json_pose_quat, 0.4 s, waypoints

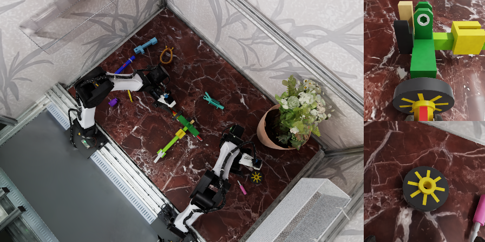R 405 -342 44, 7 -77 -63, -95 -24 19, 84. L 353 91 45, 0 -89 -46, -100 -4 7, 16. Camera 179 -152 1166, 15 15 -98, 71 -70 0
{"right": {"position": [0.405, -0.342, 0.044], "rotation": [0.327, 0.738, -0.522, 0.276], "gripper": 0.084}, "left": {"position": [0.353, 0.091, 0.045], "rotation": [0.380, 0.628, -0.580, 0.354], "gripper": 0.016}}

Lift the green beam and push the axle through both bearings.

{"right": {"position": [0.406, -0.358, 0.041], "rotation": [0.332, 0.647, -0.576, 0.373], "gripper": 0.083}, "left": {"position": [0.353, 0.091, 0.044], "rotation": [0.381, 0.630, -0.580, 0.348], "gripper": 0.037}}
